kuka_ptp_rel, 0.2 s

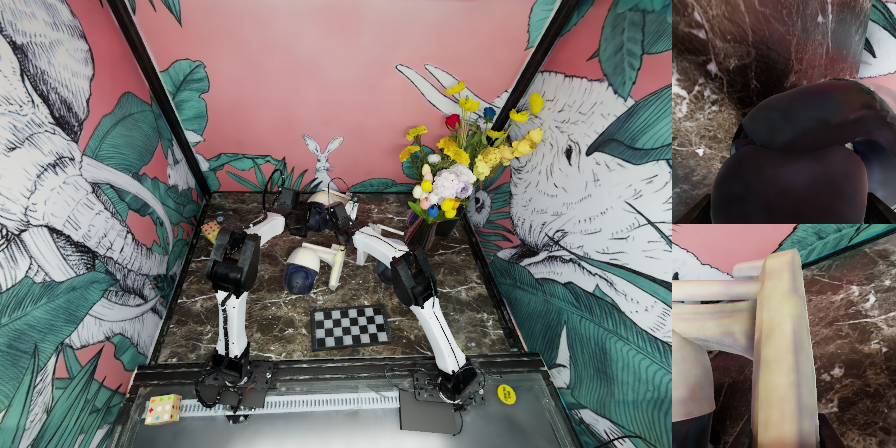R joints 39 144 118 -18 34 42, 556 14 86, 82 -8 -57, -23 -95 -19, 31. L joints -10 119 85 -15 12 -93, 524 161 95, 58 -35 -73, 75 -10 65, 83. Camera -130 53 920, 62 0 -79, 6 -100 4

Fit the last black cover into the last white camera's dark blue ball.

R: PTP_REL {A1 -0.01, A2 0.00, A3 -0.03, A4 0.06, A5 -0.01, A6 0.01}
R: GRIP(0.0)
L: PTP_REL {A1 -0.05, A2 -0.04, A3 0.03, A4 -0.08, A5 -0.02, A6 -0.02}
L: GRIP(43.0)
